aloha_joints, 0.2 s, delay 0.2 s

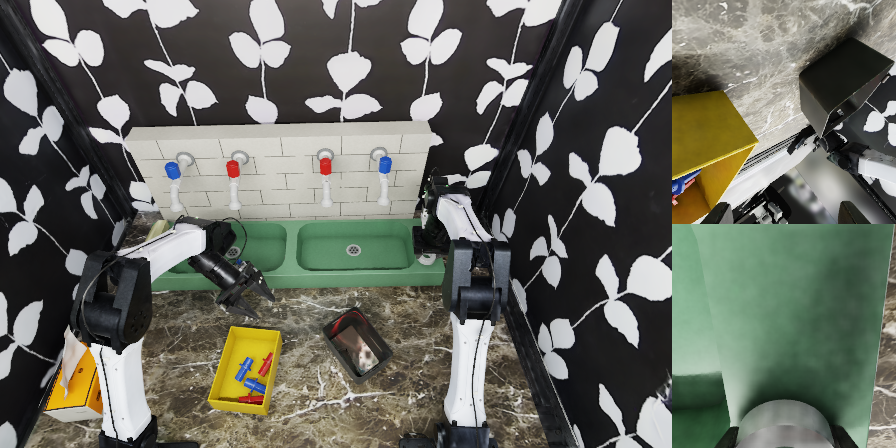R joints -2 130 112 -66 0 -1, 466 -329 82, 11 -1 -99, -5 -100 0, 48. L joints -15 117 87 -75 50 -22, 294 94 122, -36 -70 -62, 38 -71 59, 56. Camera -143 -71 889, 67 -1 -74, -1 -100 0
[-0.265, 2.048, 1.526, -1.309, 0.871, -0.387, 0.59, -0.030, 2.261, 1.962, -1.158, 0.005, -0.011, 0.50]

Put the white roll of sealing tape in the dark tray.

[-0.265, 2.048, 1.526, -1.309, 0.871, -0.387, 0.59, 0.014, 2.062, 1.876, -1.264, 0.029, 0.194, 0.02]
